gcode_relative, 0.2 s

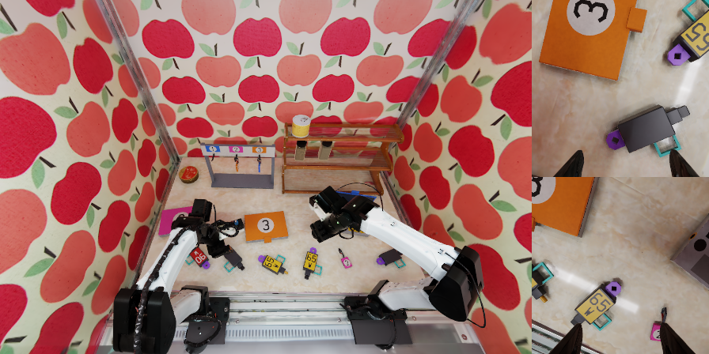R 224 -130 152, 23 14 -96, 44 -90 -2, 64. L 208 222 102, 19 -40 -90, -94 -35 -4, 69. Camera -131 77 889, 64 0 -77, -1 -100 0

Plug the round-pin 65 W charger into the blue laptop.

T1 G91 G1 X9.1 Y-25.3 Z12.3 A-0.6 B1.0 C-4.6 S65.1
T2 G91 G1 X-3.3 Y-14.4 Z-3.4 A-0.5 B0.1 C-5.6 S70.0
